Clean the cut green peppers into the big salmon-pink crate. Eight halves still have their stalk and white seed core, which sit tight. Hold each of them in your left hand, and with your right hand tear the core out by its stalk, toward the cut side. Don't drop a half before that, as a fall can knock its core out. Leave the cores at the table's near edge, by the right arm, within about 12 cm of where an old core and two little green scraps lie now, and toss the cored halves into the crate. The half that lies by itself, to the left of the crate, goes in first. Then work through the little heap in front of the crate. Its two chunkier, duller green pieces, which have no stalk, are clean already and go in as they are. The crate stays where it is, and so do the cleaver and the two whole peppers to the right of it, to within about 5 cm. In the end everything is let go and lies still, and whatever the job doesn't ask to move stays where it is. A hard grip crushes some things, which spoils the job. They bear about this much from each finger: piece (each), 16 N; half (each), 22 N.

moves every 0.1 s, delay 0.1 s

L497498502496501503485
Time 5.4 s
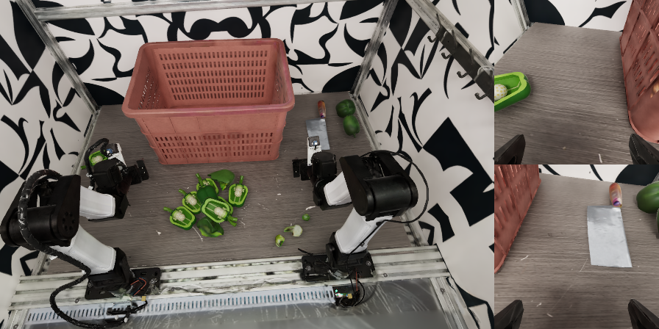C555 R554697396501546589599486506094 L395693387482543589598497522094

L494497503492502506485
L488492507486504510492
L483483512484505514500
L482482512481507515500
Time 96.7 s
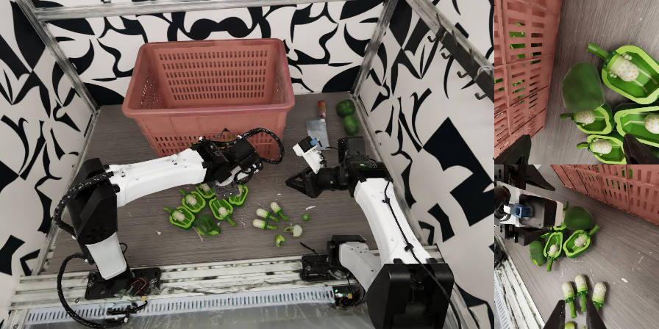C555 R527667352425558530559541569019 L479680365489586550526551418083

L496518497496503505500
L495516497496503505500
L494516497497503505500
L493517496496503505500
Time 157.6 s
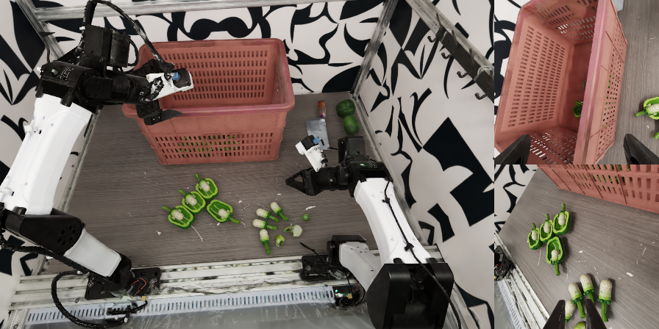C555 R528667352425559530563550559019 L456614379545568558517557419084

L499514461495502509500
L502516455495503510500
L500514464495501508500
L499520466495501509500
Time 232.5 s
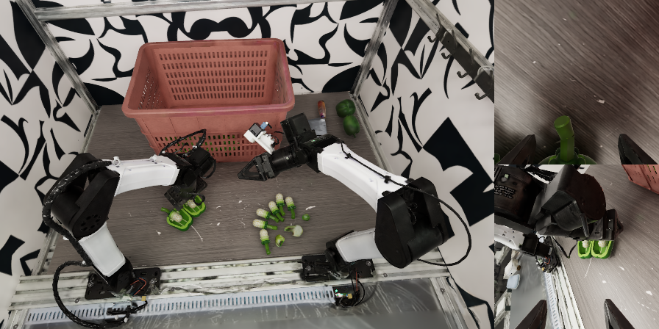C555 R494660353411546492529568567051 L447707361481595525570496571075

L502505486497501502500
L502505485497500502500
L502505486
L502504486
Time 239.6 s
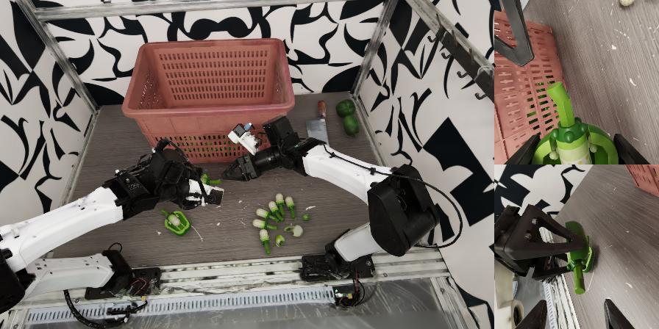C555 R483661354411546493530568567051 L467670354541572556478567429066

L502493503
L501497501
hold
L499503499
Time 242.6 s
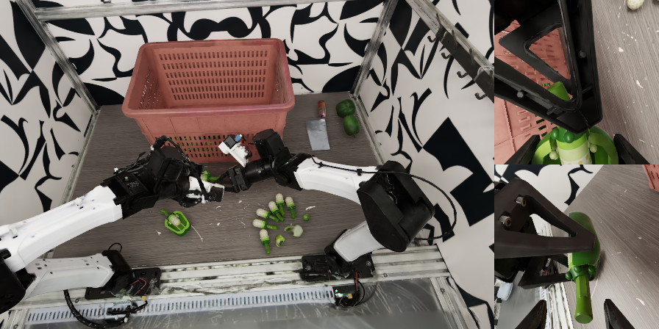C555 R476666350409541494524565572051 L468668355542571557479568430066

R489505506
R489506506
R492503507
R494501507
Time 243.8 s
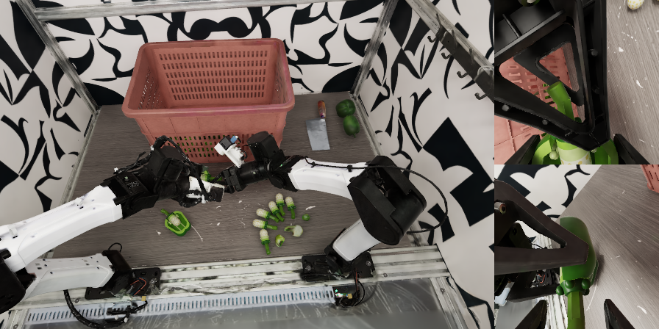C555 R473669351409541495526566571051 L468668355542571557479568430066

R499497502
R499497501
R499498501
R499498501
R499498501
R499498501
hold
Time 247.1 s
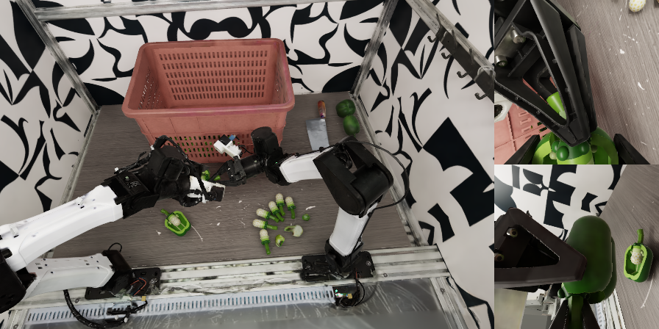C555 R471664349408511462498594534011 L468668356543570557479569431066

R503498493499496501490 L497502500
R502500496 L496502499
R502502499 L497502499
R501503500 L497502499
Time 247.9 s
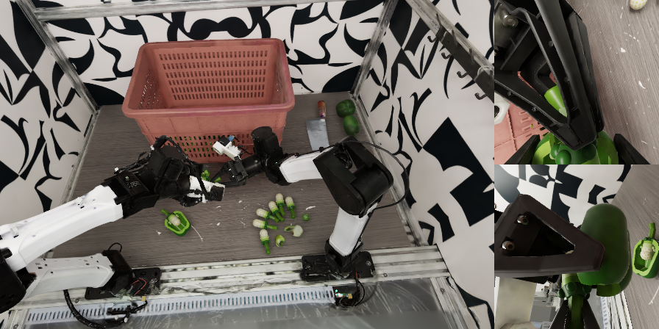C555 R472664347410510458495594533011 L468668356542571557479569430066

hold
hold
hold
hold
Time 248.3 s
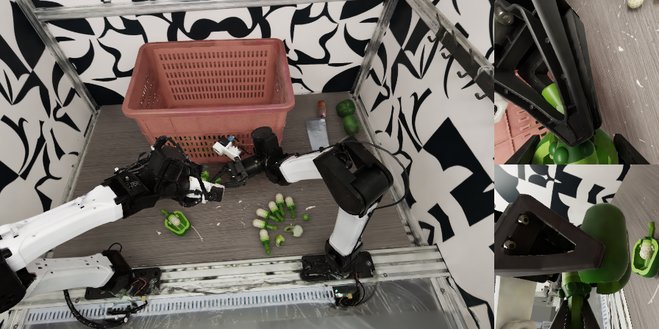C555 R472664347410510458495594533011 L467668355542571557479568430066

hold
hold
hold
hold
hold
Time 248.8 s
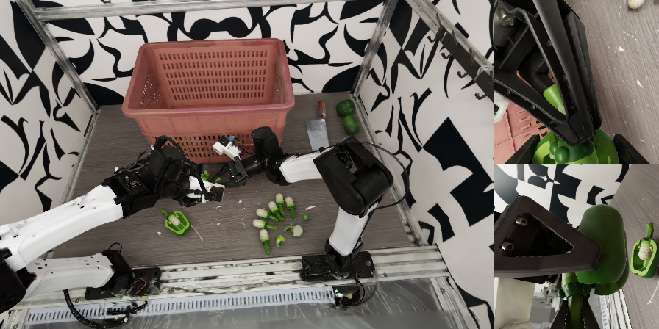C555 R472664347410510459496594533011 L468668356542571557479568430066

R510499498506502499490
R520499496512504497490
R530499494518506495490
R537502495521507493490
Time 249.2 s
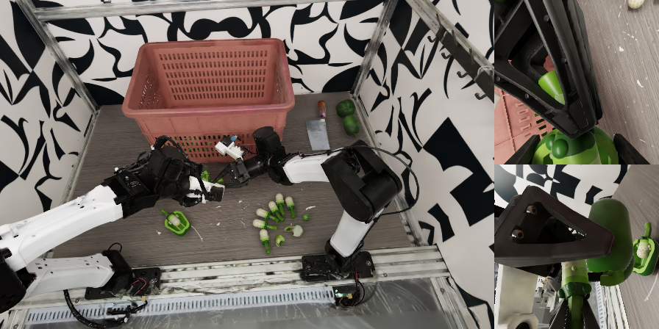C555 R476661346408514463497590543011 L468668356542571557479568430066

R542514495521507490490 L499486504499499497500
R545525494520506487490 L498472508499498495500
R533526494512504489490 L499474507499498495500
R530528494509502490490 L499472507497498495500
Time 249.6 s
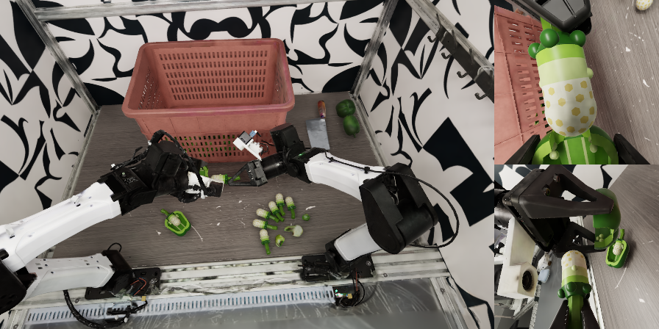C555 R489661346407528477507576564011 L467660359543568559483571431066

R529527496508501491490 L497475505495499495500
R534526498510502491490 L496468507494498495500
R528519497508501493490 L498476506494499496500
R527518495509500493490 L500479505493500496500
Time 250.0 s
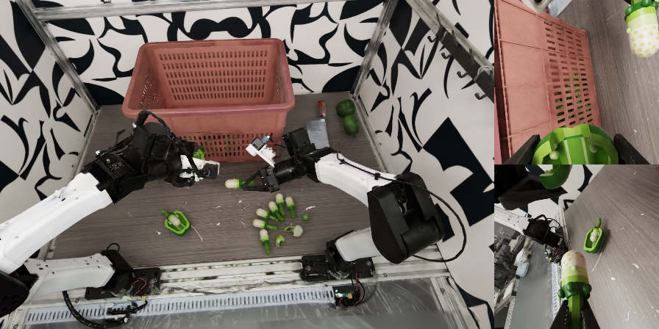C555 R498668347409538484515568572011 L466647362546564562490573432066

R528519495509500493490 L499482505491500496500
R533522496510501492490 L499475507491499495500
R527518495507501494490 L500479505492500496500
R527517494507500494490 L501479504492500495500
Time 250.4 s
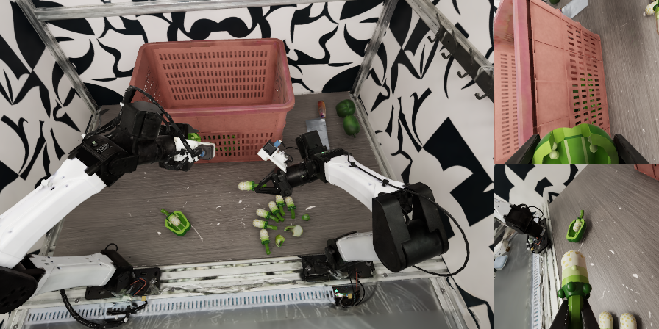C555 R505672348411544491520558579011 L465638365547564561495571430066

R528517495507499493490 L500480505491500495500
R532519496508500492490 L500475509491499495500
R525517494506499494490 L501480506492500495500
R525517492506499494490 L501481509492500495500
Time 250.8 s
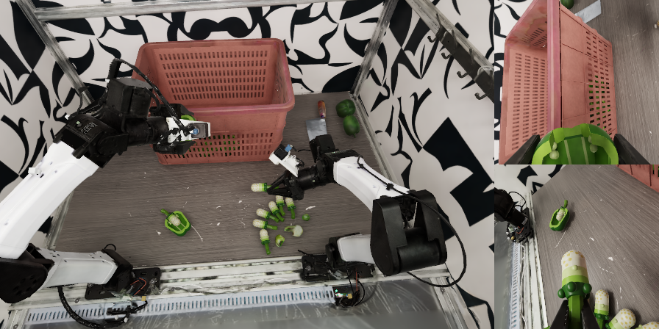C555 R514676349414551499526546585011 L465626369550562561501570429066

R527517492507499493490 L500483512490500494500
R531518494508500492490 L500478518490499493500
R524515493505499494490 L501485514491500494500
R524516492505498494490 L501492518490500492500
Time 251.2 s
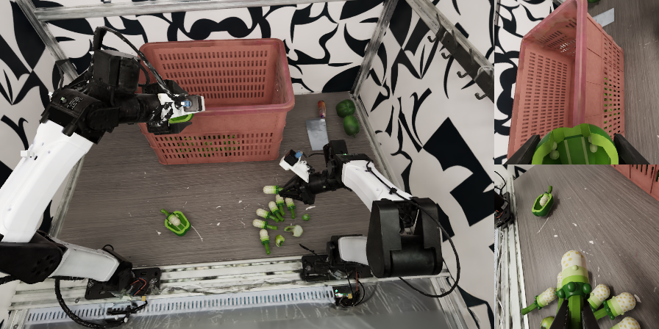C555 R524681350418557507531532589011 L463615375552560561508568427066

R526517491505498493490 L501498524489500491500
R531519492506499492490 L500497535489500489500
R522515491503498494490 L503500528490501491500
R522515490503497494490 L504508527490502491500
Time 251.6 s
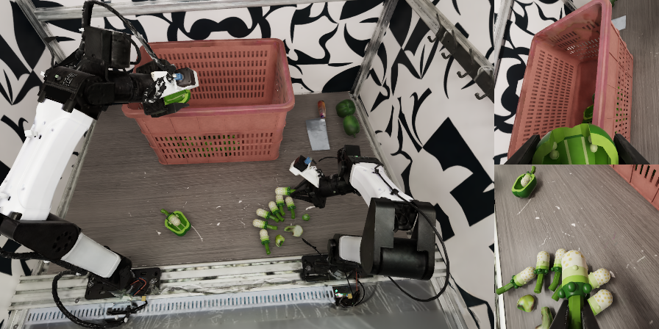C555 R533685351424563516534518592011 L461610384554558560516564425066

R523516490504497494490 L504514528491502491500
R529519491504499493490 L502517536491501490500
R521515490502498495490 L503516533493501491500
R516516490501497496490 L505518534494501491500
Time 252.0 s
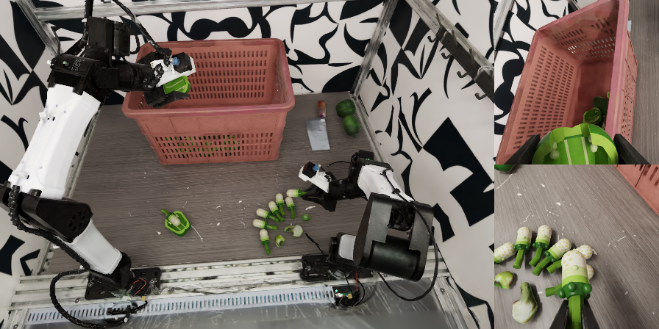C555 R542689352430568523535504594011 L459613394557559558522557421066

R513519490501497497490 L505518534496502490500
R515523490501499497490 L504519539497502489500
R512519492 L503517534497502491500
R506518495 L504519534497502491500
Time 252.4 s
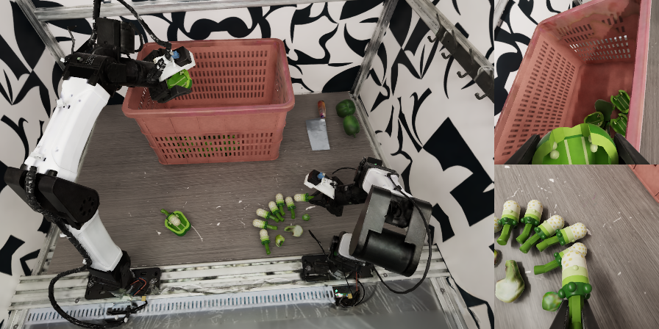C555 R548695351435571526534496594011 L458618404560557556527552419066

R501519496498499501490 L505517531497502492500
R498520494496500503490 L504514530498502491500
R498518494496501503490 L503513527498502492500
R498514496496501504490 L503512522498502493500
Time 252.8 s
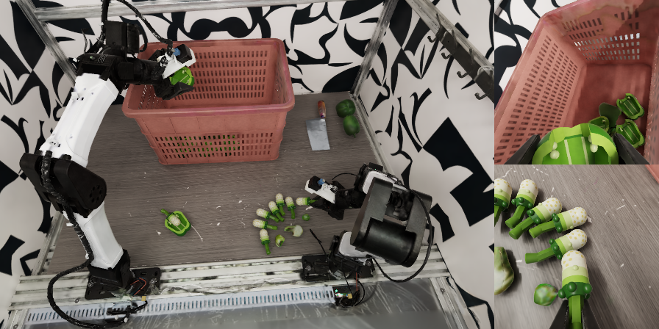C555 R550700351436572527532493594011 L457624413562556555531548418066

R498511496496501504490 L504510517499502494500
R498511495495501504504 L505506511499502495500
R498511493495502504500 L504504507499503496500
R498511492494502504500 L504504505499503496500
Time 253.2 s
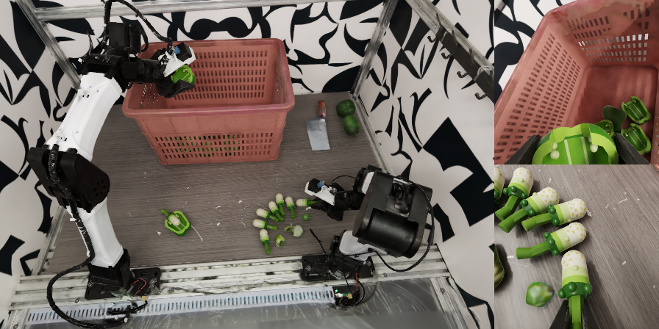C555 R550703352437572527531491595011 L457626417563554556533547418066

R497511492494502505500 L503506504499503497500
R497511492494502505500 L503508503498503497500
R497511492494502505500 L503508503498502497500
R496511491494501504500 L502509503498502498500
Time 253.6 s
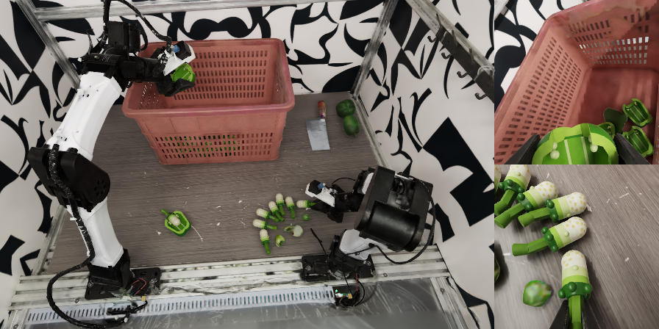C555 R551705352436571528533492594011 L458625417565552556533547418066

R496511491494500503500 L502509502
R497511491494500502500 L502508501
R497510491494500501514 L501507500498500500527
R498510491493500501508 L500504500499500500527
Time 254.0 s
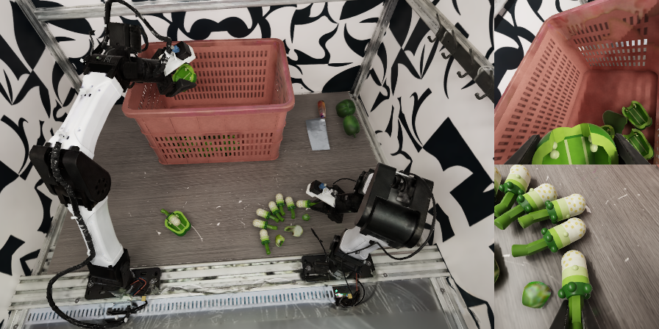C555 R551706352435570529533491594014 L458626418566552554532546417076

R497508491493501502500 L500503499499500500517
R495504491494501503500 L499502499
R495500494496501503500 L499502499
R497498496497501502500
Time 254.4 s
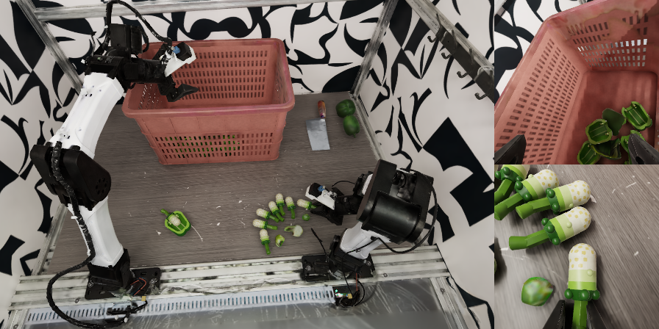C555 R551709350436572527533495594019 L458626419567551554532545417092

R497498498497501502500
R497498498498501502500
R498498498
R499498499
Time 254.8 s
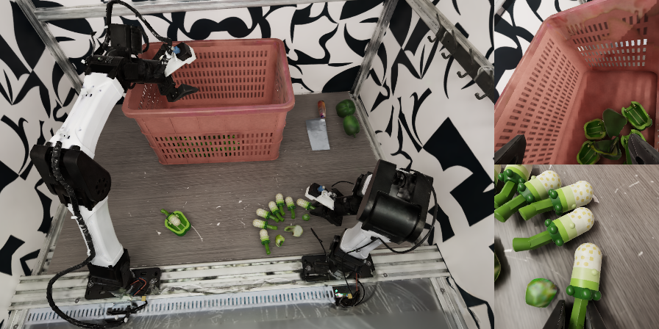C555 R551709350435572525533497594019 L458627419567552554532545417092

R499498500
R500498501
R500499501
R500499502
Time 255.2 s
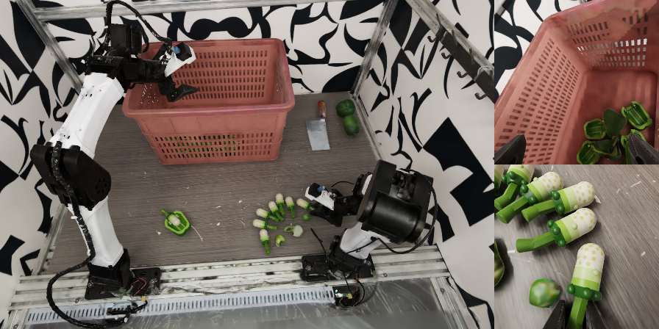C555 R550709349435572525534498594019 L458627419567552554532545417092

hold
hold
hold
hold
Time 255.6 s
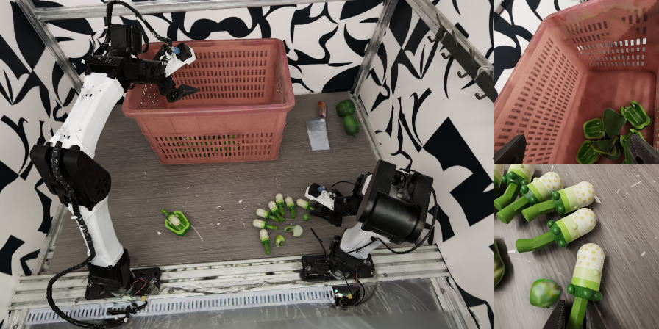C555 R550708349435572525534498594019 L458627418567552553532545417092

hold
hold
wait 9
R500486501 L498493487502499505491
R500472501 L496487474504499509491
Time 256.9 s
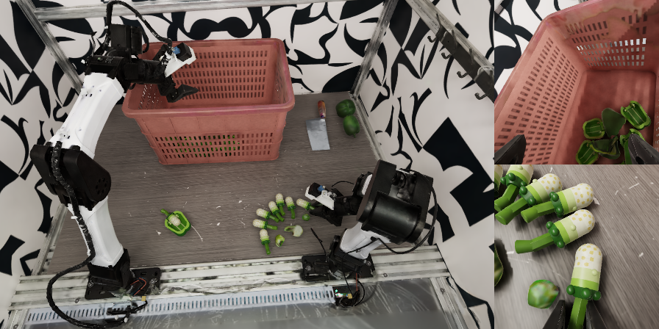C555 R550708350435571526534497594019 L458627418566553553532544416089

R493463502499502502533 L495480461506499514495
R485462499496504504533 L494468453510499516500
R477467493492507506518 L497463450512500517500
R480476492491507506500 L497473460510501514500
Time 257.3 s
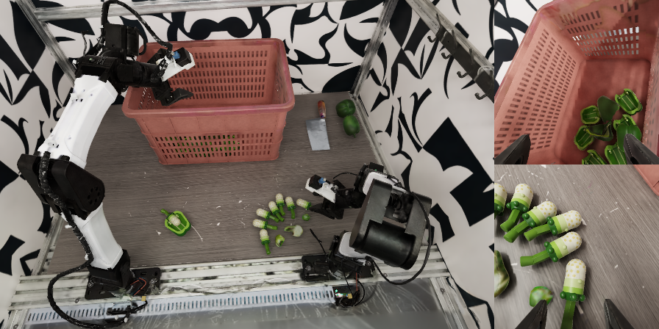C555 R549698352436571530535492593051 L456623409559558556529549418084

R477478495491511507500 L495482464508500515500
R473479498491514509500 L493490464506499517500
R467477499491516510500 L493491459505499520500
R476485500492514508500 L494489466505500516500
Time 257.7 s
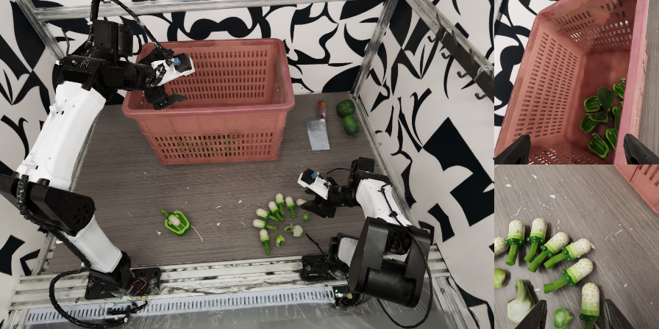C555 R540689350434568531541498591051 L456617397551562560522558422084

R477486502491516509500 L492488466506500516500
R475486505490519509500 L490489465507500518500
R470482506492519508500 L492491461508500519500
R471478511494522507500 L491496459507501520500
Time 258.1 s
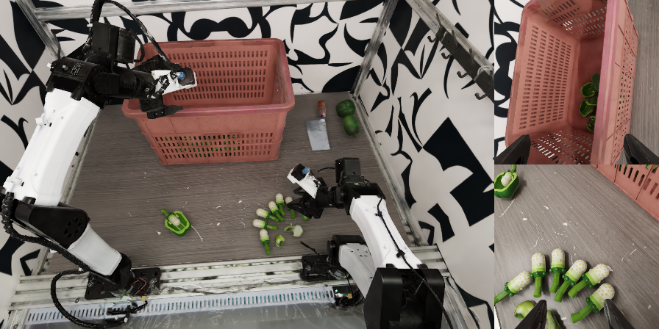C555 R529683347430564532548509587051 L456615387541567561512563423084

R474478517493525507500 L488502461505501521500
R475478520495527507500 L487507466504500522500
R475473524497528508500 L489516469502501522500
R473467527500529510500 L489523470500501522500
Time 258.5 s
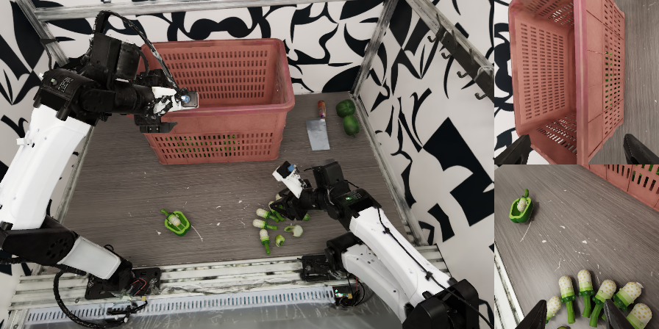C555 R516678342429563531556524579051 L455616373529573562496566425084

R472461530502529511500 L488523472499502522500
R469454532504529513500 L488526474499502521500
R467451533505529515500 L488530476499503521500
R467449532506528516500 L488534476499503520500
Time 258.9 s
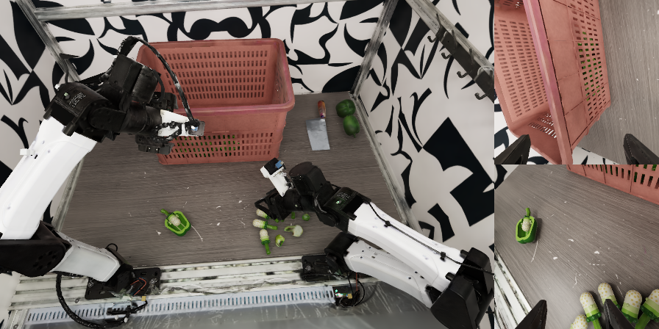C555 R506674342432564537567532567051 L454627364516580557481559422084

R466448531507528518500 L490534478499503520500
R466446530507527519500 L491533479499504519500
R465444528507526520500 L491533480499504518500
R475450527508522518500 L491523486500502513500
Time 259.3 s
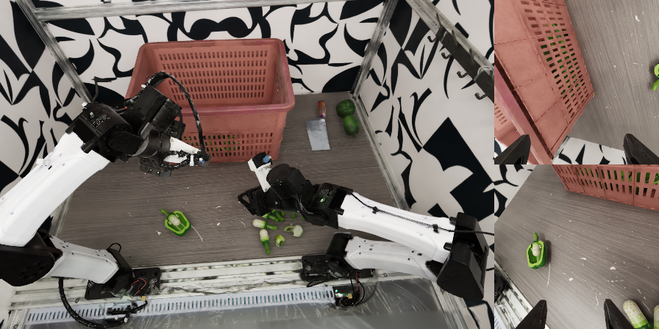C555 R495668343434561545574539555051 L453640356504586551466550420084

R485456525509518516500 L492522486499502513500
R495464523509514513500 L493524485499502513500
R497466520509510511500 L493533480497503515500
R496468517509508510500 L493525484498502513500
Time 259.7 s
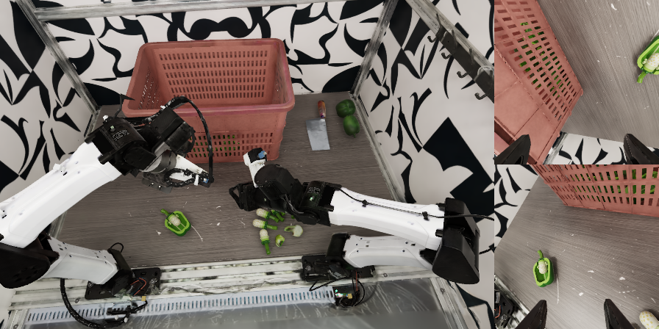C555 R492665345436558550577543548051 L452648351496588548459542420084

R496468516509507509500 L492524485498502512500
R496468516510507509500 L492526485498502513500
R496470515509506509500 L492535481496503516500
R497478511507505507500 L494525486497503513500
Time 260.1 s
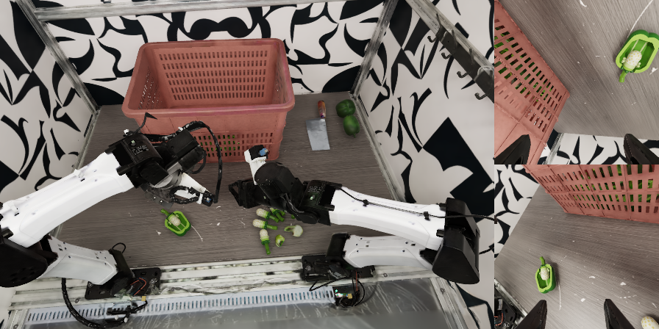C555 R491661348436553555577545546051 L450660345486589543450531419084

R498486507505503504500 L495526487497503513500
R499493504502501502500 L494531485495503514500
R499497501 L493539480494504517500
L494530485495503514500
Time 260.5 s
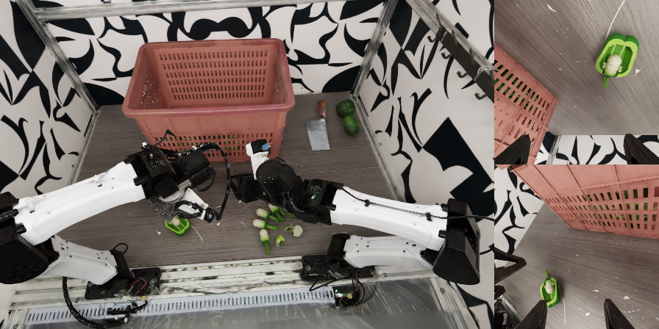C555 R491657350435548559576546546051 L450668340479590538445522419084

R500502499 L494529487495503514500
R500502499 L493531487494504514500
R500502499 L492537483492505516500
R499502498 L492530486493504514500
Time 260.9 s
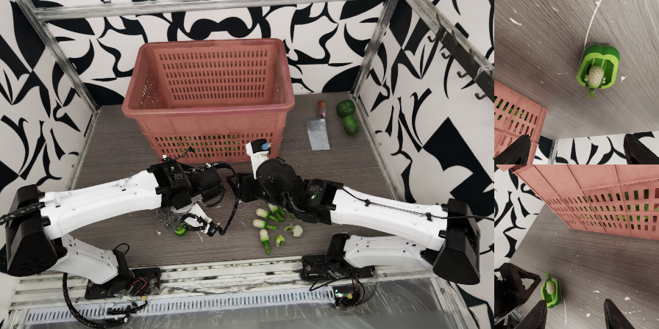C555 R491657350435548559576546546051 L449678336470590533441510420084

R499502498 L492524493496503509500
R500502499 L491520498498502505500
R500502499 L489521500499502505500
R500502499 L490518500499503505500
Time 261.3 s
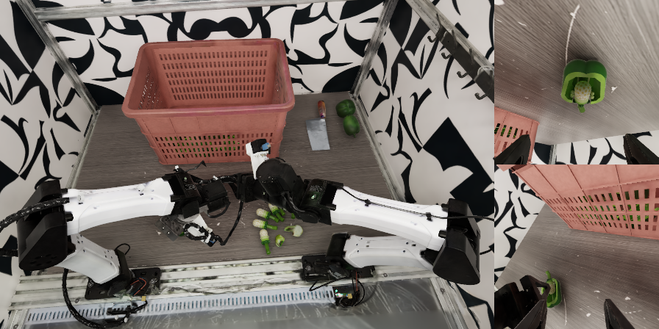C555 R491657349435548559576546546051 L448688334465589530439503421084

R500502499 L492515502499502504500
R500502500 L492512502499503505500
R501502500 L492510502498503505500
L491510501498503506500
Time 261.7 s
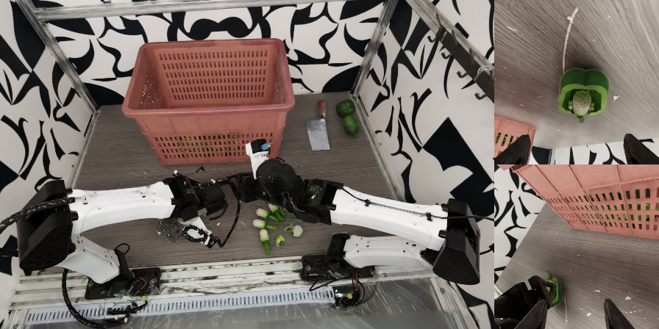C555 R491657349435548559576546546051 L447691334466589530439504421084

L490510500498503507500
L490511499498503507500
L490508499498503507500
L491505499498503506500
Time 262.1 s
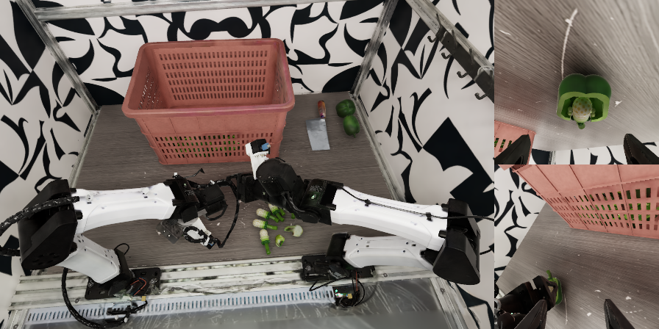C555 R491657349435548559576546546051 L446694335466589530439504421084

L491502499498502506500
L491502499498502507500
L491501498498502507500
L491501498498503507500
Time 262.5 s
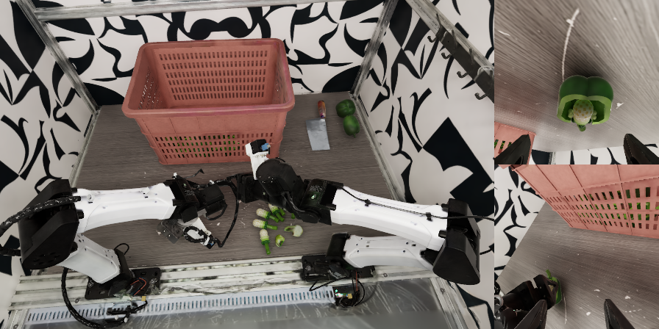C555 R491657349435549558576546546051 L446695335466589530439503421084

L491500498498502506500
L492499498499502505500
L494499499499501504500
L496500499
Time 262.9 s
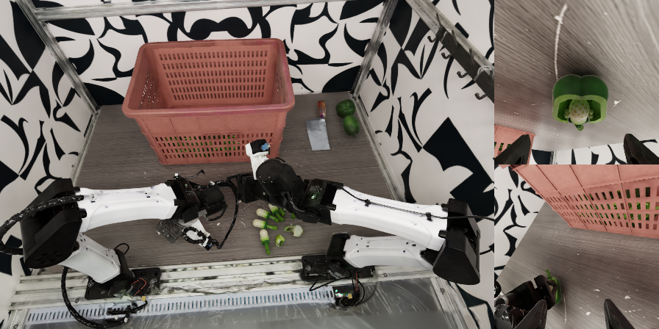C555 R491657349435549558576546546051 L445695335463588529437500422084

L498500500
hold
hold
hold
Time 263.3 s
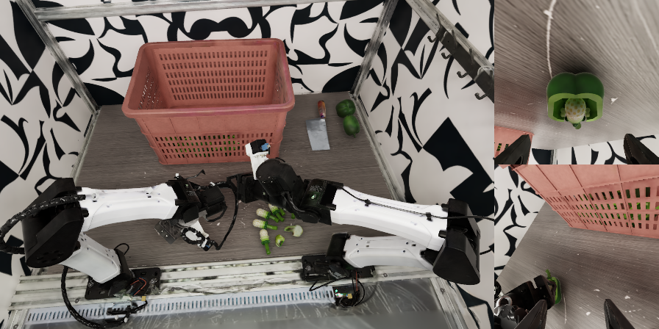C555 R491657349435549558576546546051 L444695334462588529437498422084

hold
L500502501
L498505502
L498506503
L498508503
L500508505
L501508504501501498500
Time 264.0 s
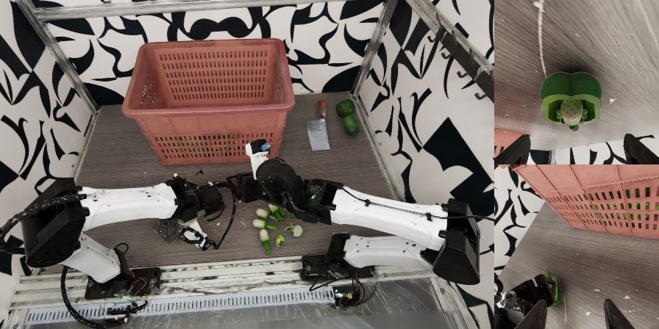C555 R491657349435549558576546546051 L442697335461588528438497422084

L501508505501502498500
L501508505501502497500
L502507505501501497500
L502507506501501497500
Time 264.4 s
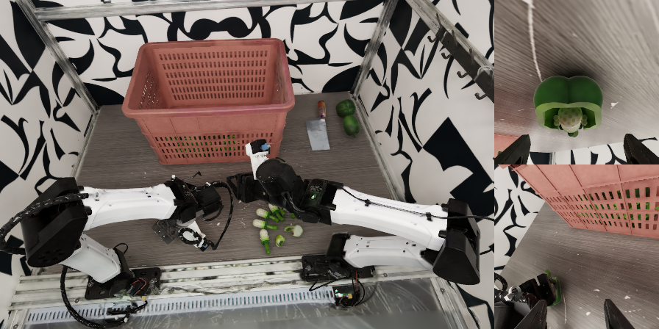C555 R491657349435549558576546546051 L441699335461588528437496422084

L503507506501501497500
L502507505
L502508505
L502509505
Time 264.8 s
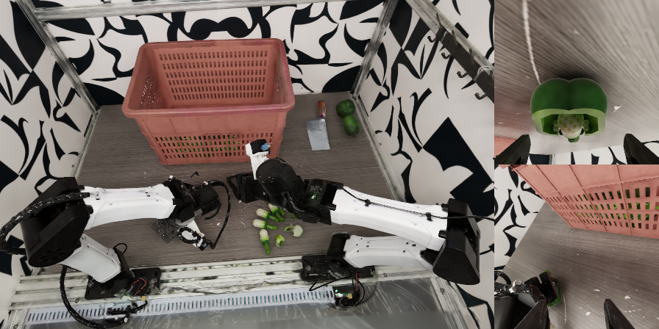C555 R491657349435549558576546546051 L440701336462588528437497423084

L502508504
L501509504
L501509505
L501508505
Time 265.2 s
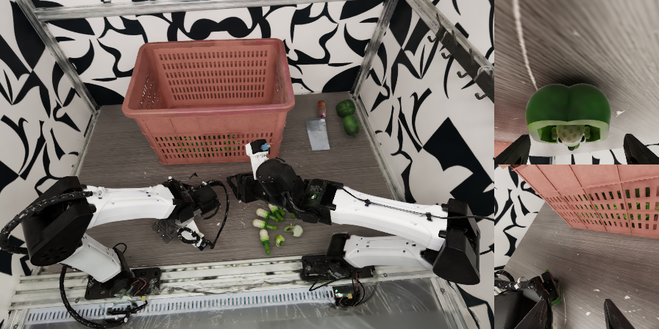C555 R491657349435549558576546546051 L439703337462588528437497423084

L502509505
L503509505
L502508505
L501508505
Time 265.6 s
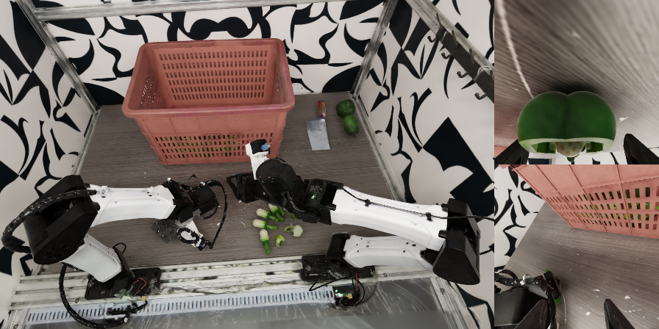C555 R491657349435549558576546546051 L438705338462588527437497423084

L502508506
L502508505
L503506504
L503504503
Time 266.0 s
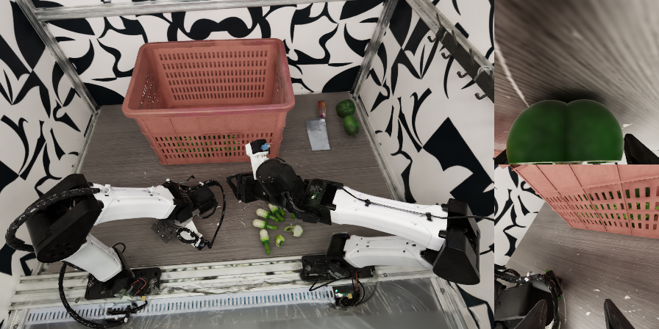C555 R491657349435549558576546546051 L437707338462588527437497423084

L504502503501501498495
L503502502501501498495
L503502502501501498493
L503502502501500498493
